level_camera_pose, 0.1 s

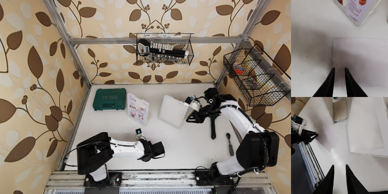R 247 709 408, -59 80 8, 56 34 76, 27. L -34 847 306, -15 81 56, 95 -4 30, 25. Camera 885, -1 77 63, 100 1 0
R562677352441580508556534576027 L491712326485581556595496530025

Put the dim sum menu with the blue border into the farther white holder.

R563684347449586510563529571026 L488714326480579558595501531026
